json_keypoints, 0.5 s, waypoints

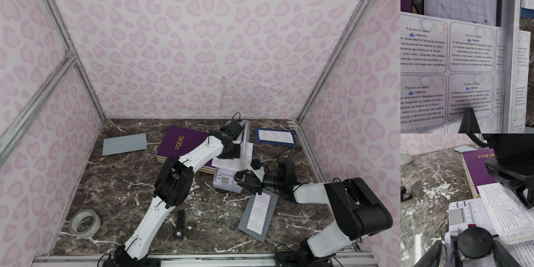R 309 -121 95, 37 85 -37, 90 -42 -7, 60. L 437 -99 77, 30 -35 -88, -25 -92 28, 0. Camera -112 101 889, 65 -5 -76, -5 -100 3
{"right": {"points": [264.2, -223.2, 139.5, 272.8, -104.3, 97.2, 344.9, -138.2, 91.9]}, "left": {"points": [400.8, -56.9, 182.7, 434.8, -108.7, 79.4, 439.8, -90.2, 73.7]}}

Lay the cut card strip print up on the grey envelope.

{"right": {"points": [318.9, -298.0, 138.6, 333.0, -174.0, 136.8, 383.1, -199.1, 97.5]}, "left": {"points": [390.3, -47.8, 161.4, 421.0, -96.5, 55.7, 425.9, -77.8, 50.4]}}
